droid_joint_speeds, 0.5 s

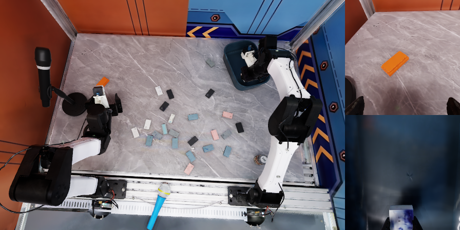R joints -1 139 119 -56 -5 -19, 530 -304 35, 25 8 -96, 31 -95 1, 24. L joints -3 91 20 47 -17 1, 374 331 74, 89 24 -39, 21 -97 -12, 94. Camera 67 18 818, 31 2 -95, 5 -100 0

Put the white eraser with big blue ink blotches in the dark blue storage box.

[0.00, -0.02, -0.04, 0.03, 0.00, 0.00, 0.87, 0.00, 0.00, 0.00, 0.00, 0.00, 0.00, 0.00]
